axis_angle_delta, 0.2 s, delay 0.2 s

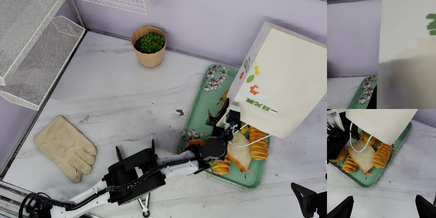R 301 -339 215, 59 35 -73, 51 -86 -1, 92. L 501 -108 137, 99 1 16, 2 -100 -8, 1. Camera 144 6 789, 38 12 -92, 30 -95 0

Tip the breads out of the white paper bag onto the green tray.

right position: 0.0 0.0 0.0
left position: 0.2 0.7 -0.2; rotation: -0.59 0.22 0.78 2.2; gripper: 0.0
